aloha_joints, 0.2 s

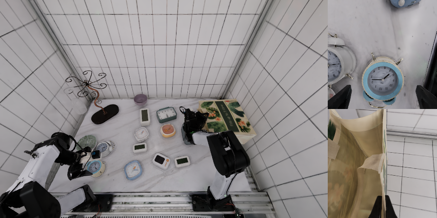R joints 16 105 49 40 66 -80, 439 -334 165, 63 -77 -11, 14 -2 99, 6. L joints 28 70 47 -73 19 107, 160 327 93, 6 -34 -94, -98 -20 1, 91. Camera -54 -59 800, 65 0 -76, 0 -100 0
[0.483, 1.218, 0.812, -1.275, 0.332, 1.862, 0.98, 0.287, 1.837, 0.859, 0.692, 1.158, -1.393, 0.06]

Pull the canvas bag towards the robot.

[0.483, 1.218, 0.812, -1.275, 0.332, 1.862, 1.00, 0.328, 1.682, 0.711, 0.759, 1.185, -1.418, 0.00]
